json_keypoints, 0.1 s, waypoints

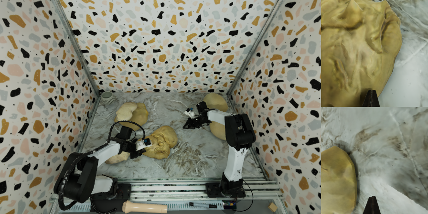R 383 -128 38, 8 65 -76, 24 -75 -62, 0. L 208 142 50, 12 -64 -76, -98 -19 0, 0. Camera -127 62 878, 64 -2 -77, -1 -100 2
{"right": {"points": [374.0, -206.3, 128.6, 381.1, -120.9, 44.0, 385.8, -135.9, 31.6]}, "left": {"points": [193.1, 219.3, 140.6, 198.2, 140.3, 49.8, 217.9, 144.2, 49.8]}}

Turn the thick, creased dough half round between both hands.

{"right": {"points": [373.2, -205.6, 133.9, 380.4, -118.2, 51.3, 385.1, -132.9, 38.6]}, "left": {"points": [191.9, 220.4, 137.0, 195.5, 140.5, 47.0, 215.3, 144.1, 46.8]}}
